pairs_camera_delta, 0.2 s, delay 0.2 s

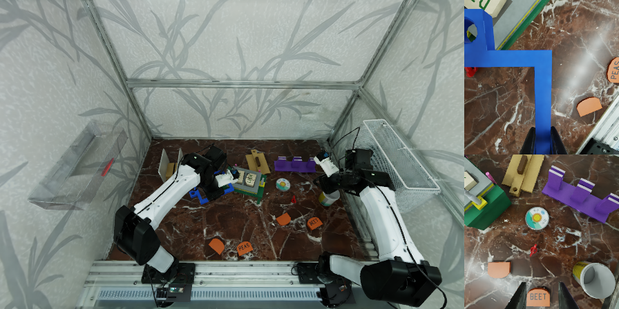R 352 107 765, -25 13 96, 90 -34 28, 29. L -63 165 771, 19 56 81, 45 68 -58, 12. Camera 886, 1 -64 -77

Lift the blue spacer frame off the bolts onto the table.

R: position x=+0 y=+0 z=+0 grip=+1 | L: position x=-62 y=+46 z=+71 rotation rx=+3.6 ry=-23.8 rz=-32.4 grip=-12
